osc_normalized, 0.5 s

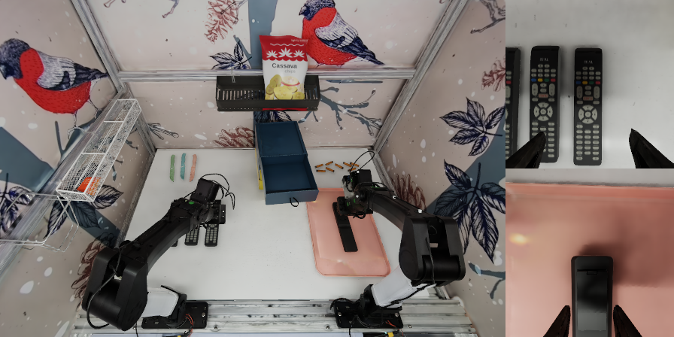R 355 -305 57, 35 2 -94, 1 -100 -2, 42. L 307 218 106, 45 1 -89, 0 -100 -1, 80. Camera -116 53 880, 64 1 -77, 0 -100 -1

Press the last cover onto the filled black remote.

[0.044, 0.007, 0.009, -0.010, 0.194, 0.007, 1.00, 0.000, 0.000, 0.000, 0.000, 0.000, 0.000, -0.67]
